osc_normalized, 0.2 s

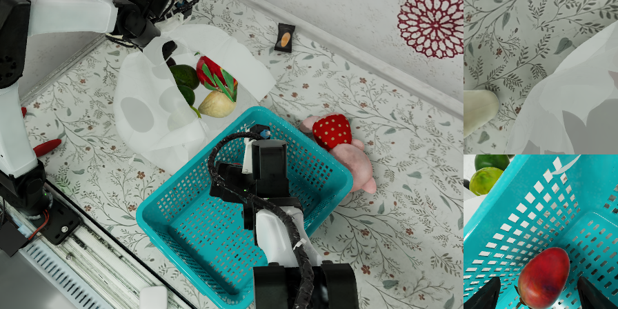R 288 10 57, 26 66 -71, 59 -69 -42, 81. L 446 351 66, 46 19 -87, -12 -96 -27, 3. Camera 7 -204 795, 38 30 -88, 62 -79 0

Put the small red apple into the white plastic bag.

[-0.016, 0.020, -0.056, 0.001, -0.004, -0.002, -0.73, 0.000, 0.000, 0.000, 0.000, 0.000, 0.000, 1.00]
